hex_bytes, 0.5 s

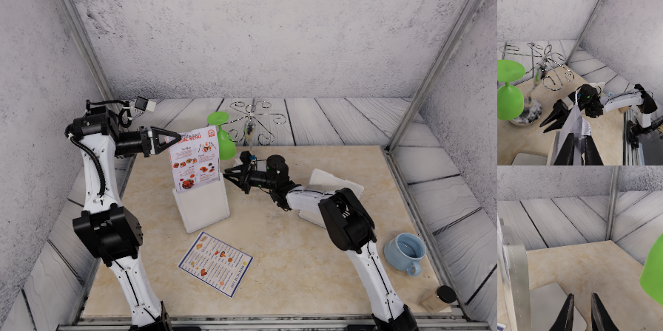R -72 744 611, -97 6 26, 26 1 97, 18. L -198 515 551, 92 16 35, 38 -48 -79, 8. Camera 903, 0 75 66, 100 0 0

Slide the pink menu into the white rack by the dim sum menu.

800800800800800800D1C7FE803802800800800FFF
